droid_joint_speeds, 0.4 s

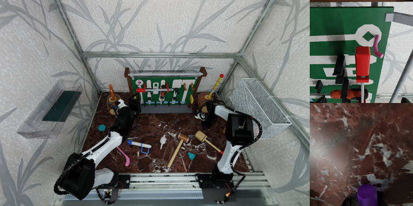R joints -6 114 77 -52 0 -45, 358 -335 15, 0 0 -100, 65 -76 0, 29. L joints -23 73 42 32 -11 -90, 399 159 301, 97 -23 1, -1 0 100, 72. Camera -116 67 883, 64 -1 -77, -1 -100 1

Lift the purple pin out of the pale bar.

[0.00, -0.11, 0.11, -0.09, 0.01, -0.01, 0.68, 0.01, 0.13, 0.09, 0.04, 0.00, 0.00, 0.23]
